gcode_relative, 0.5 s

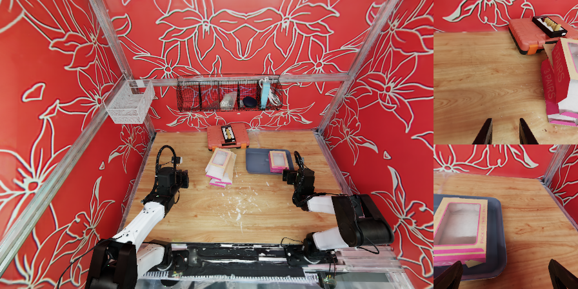R 361 -342 87, 88 -27 -39, -22 -96 16, 93. L 344 232 147, 85 -18 -49, -17 -98 5, 27. Camera -135 55 868, 67 1 -74, -3 -100 -4

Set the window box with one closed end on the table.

T2 G91 G1 X3.4 Y-45.4 Z0.7 A0.9 B0.4 C-6.3 S27.3
